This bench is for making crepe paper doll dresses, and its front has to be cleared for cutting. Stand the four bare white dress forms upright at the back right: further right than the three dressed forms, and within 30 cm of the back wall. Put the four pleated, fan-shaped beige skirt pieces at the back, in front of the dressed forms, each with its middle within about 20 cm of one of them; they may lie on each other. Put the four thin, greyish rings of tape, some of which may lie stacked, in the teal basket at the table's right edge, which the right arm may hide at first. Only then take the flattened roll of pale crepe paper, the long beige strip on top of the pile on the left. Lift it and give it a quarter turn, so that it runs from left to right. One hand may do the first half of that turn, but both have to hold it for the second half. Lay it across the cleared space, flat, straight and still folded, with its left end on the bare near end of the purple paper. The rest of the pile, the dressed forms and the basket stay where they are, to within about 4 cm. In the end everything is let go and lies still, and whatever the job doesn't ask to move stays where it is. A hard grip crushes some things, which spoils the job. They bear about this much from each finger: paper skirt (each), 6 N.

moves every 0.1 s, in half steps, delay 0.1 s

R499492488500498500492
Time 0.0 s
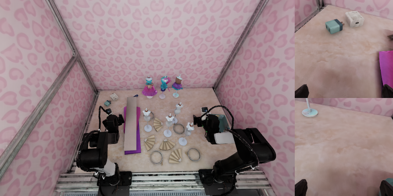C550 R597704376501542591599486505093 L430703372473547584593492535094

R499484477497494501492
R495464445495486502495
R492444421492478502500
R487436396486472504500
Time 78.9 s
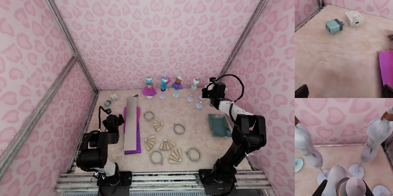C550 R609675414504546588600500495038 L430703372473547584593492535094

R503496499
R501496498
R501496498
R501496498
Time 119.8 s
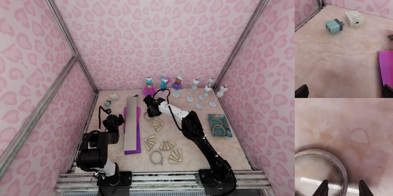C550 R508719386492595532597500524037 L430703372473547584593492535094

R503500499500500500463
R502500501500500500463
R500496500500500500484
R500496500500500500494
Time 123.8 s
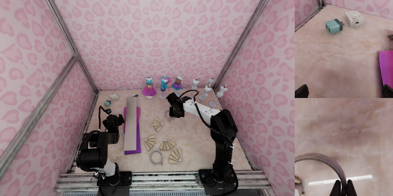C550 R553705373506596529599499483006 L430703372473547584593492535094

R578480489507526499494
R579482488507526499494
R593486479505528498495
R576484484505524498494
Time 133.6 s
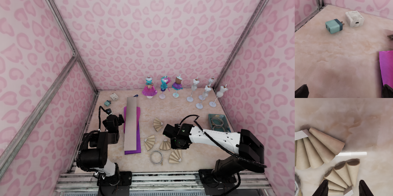C550 R544705316504599513600496499038 L430703372473547584593492535094

R418500459491478504500
R437500464492484502500
R446500469492486502500
R451500472493488501500
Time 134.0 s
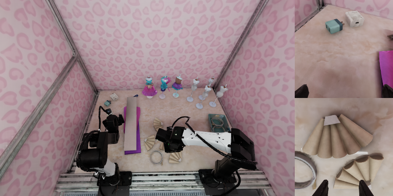C550 R533706311501599511599498510038 L430703372473547584593492535094

R450502471493486501500
R456502472493486501500
R466502475494488499500
R470500480494490499500
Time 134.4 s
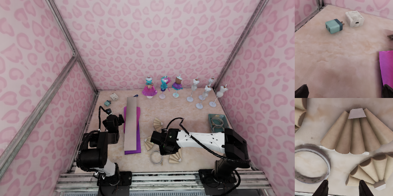C550 R526706308499600509599499516038 L430703372473547584593492535094

R482500483496492500500
R486500484495494497500
R488500484495492497500
R483500484495492497500
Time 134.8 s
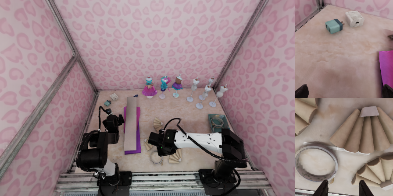C550 R523706307498600509598500518038 L430703372473547584593492535094

R483502482495492497500
R483502482495492497500
R488502484496492498500
R493500487496494498500
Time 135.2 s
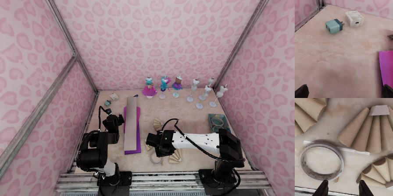C550 R520706306498600508598500521038 L430703372473547584593492535094

R497500489496496498500
R498500490
R498500490
R498500490
R498500492
R498500495
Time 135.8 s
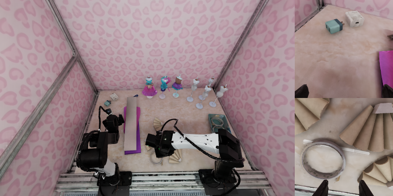C550 R520706305498600507598500522038 L430703372473547584593492535094

hold
hold
hold
hold
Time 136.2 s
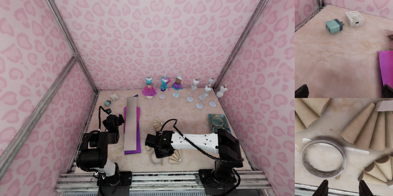C550 R520706305499600506597500523038 L430703372473547584593492535094

hold
R500520500
R500538500
R498548499
R500552500
R497544501
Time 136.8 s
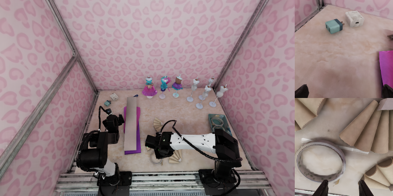C550 R520711305500600506597498523038 L430703372473547584593492535094

R496534503
R496530503
R499528502
R501528503
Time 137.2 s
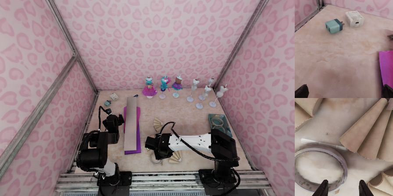C550 R519716305499600506597499523038 L430703372473547584593492535094

R504528502
R504526502
R504520502
R504516502
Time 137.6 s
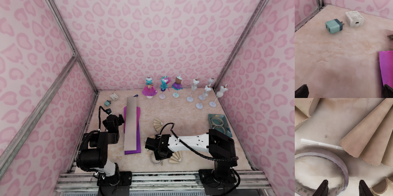C550 R519718305499600507597499523038 L430703372473547584593492535094

R504512502
R505512503
R506512501
R506512501
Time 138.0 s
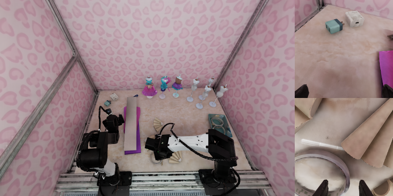C550 R519718305498600507597500523038 L430703372473547584593492535094

R506508501
R504504502
hold
hold
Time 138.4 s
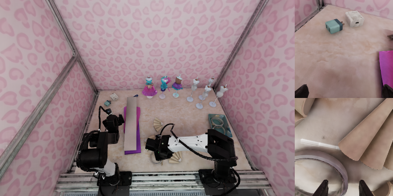C550 R520719305499600507597500523038 L430703372473547584593492535094

hold
hold
R500500500500500500463
R500500500500500500463
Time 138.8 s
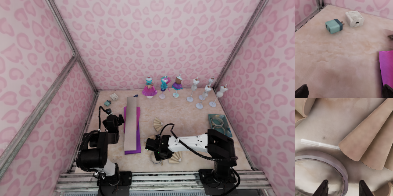C550 R520719305499600507597500523017 L430703372473547584593492535094

R500500500500500500484
R500500500500500500495
R500500500500500500495
R500500500500500500495
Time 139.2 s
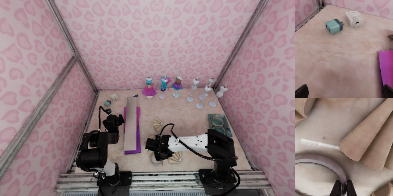C550 R520719305499600507597500523006 L430703372473547584593492535094

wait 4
R500484500
R500468500
R502426501
R501386503
R524388515500490504495
R555406525501482503495
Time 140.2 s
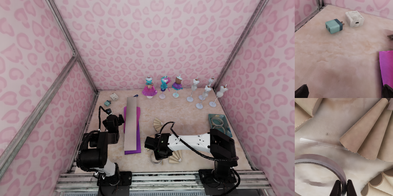C550 R518710305498600507597500524006 L430703372473547584593492535094

R575440526499480497495
R585468527500476496495
R585482527499470497495
R588482531500466500495
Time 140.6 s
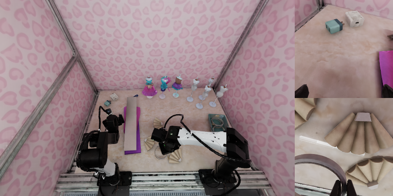C550 R533704311499600505594499534006 L430703372473547584593492535094

R558478524501472503495
R553478524503470504495
R558482527501468503495
R576484531501466503495
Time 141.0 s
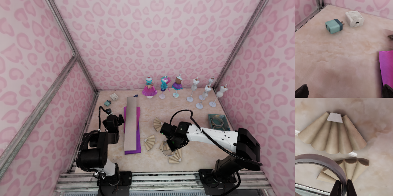C550 R542703315499600504590499544006 L430703372473547584593492535094

R556480527502474505495
R553480524502470505495
R558484524503466504495
R574486530501464503495
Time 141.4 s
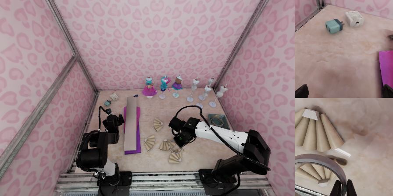C550 R552702321497600504585500553006 L430703372473547584593492535094

R556484523501472503495
R554482522503468504495
R557486521501466503495
R574486528500464504495
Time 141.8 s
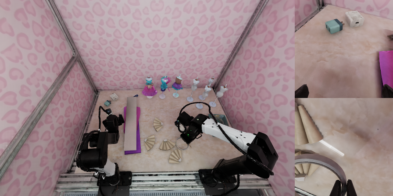C550 R562702326497600504578500562006 L430703372473547584593492535094

R555486520501470503495
R552486517501466503495
R556486518500464504495
R572484527500464504495
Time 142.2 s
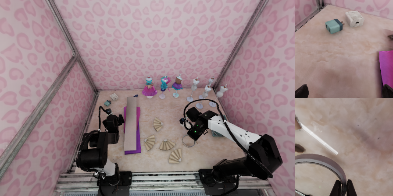C550 R573701332496600503571501571006 L430703372473547584593492535094

R553484519503470504495
R547484518503466504495
R550482525502464505495
R567480536502464505495
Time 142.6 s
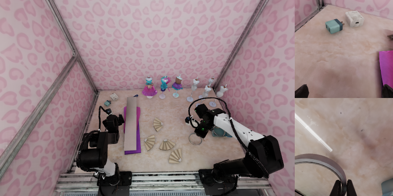C550 R584701335496600501562502578006 L430703372473547584593492535094

R548482530502470505495
R544484528502466505495
R549484528502464505495
R564484537502464505495
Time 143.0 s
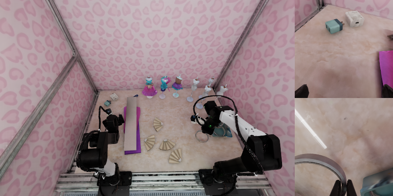C550 R594700340495600501552502585006 L430703372473547584593492535094

R548484530502470505495
R545486526502468505495
R551484527500466504495
R564484534500464504495
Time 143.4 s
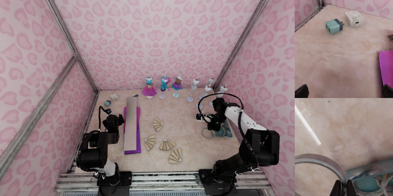C550 R606700347494600501540502592006 L430703372473547584593492535094

R549486528500472504495
R546486524500470504495
R550486525499468506495
R565484532499466506495
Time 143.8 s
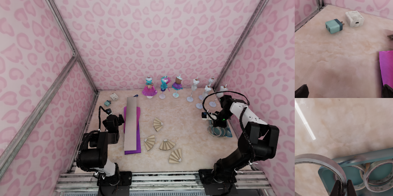C550 R614699351494600500530502595006 L430703372473547584593492535094

R550488522500474504495
R544494519499472506495
R541496517497472505495
R544498523499474506495
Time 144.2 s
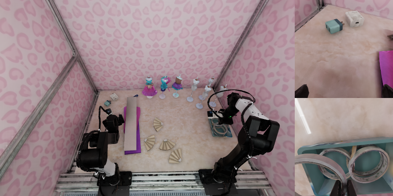C550 R624699356494600499519502598006 L430703372473547584593492535094

R529512513500482504495
R508520502497486505495
R496524500500490504495
R494528499500494504495
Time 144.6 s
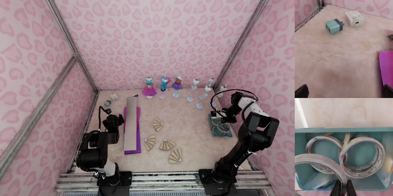C550 R629702358493600499512502599006 L430703372473547584593492535094

R492522498
R492518502
R494516503
R493520501
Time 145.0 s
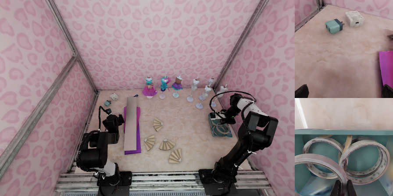C550 R629705358493600499511502599006 L430703372473547584593492535094

R494520499
R493520501
R493512501
R493506501
